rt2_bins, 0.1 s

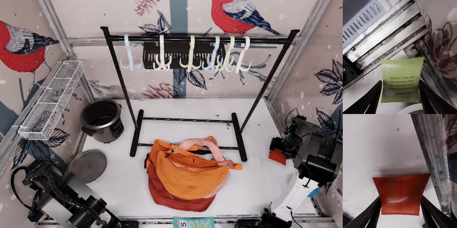R 327 -482 21, 4 -2 -100, -46 -89 0, 72. L 92 499 64, -17 11 -98, 56 83 0, 70. Camera -131 62 882, 65 0 -76, -1 -100 -1

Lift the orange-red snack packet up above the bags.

0 127 132 134 128 127 128 61 128 128 128 128 128 128 174
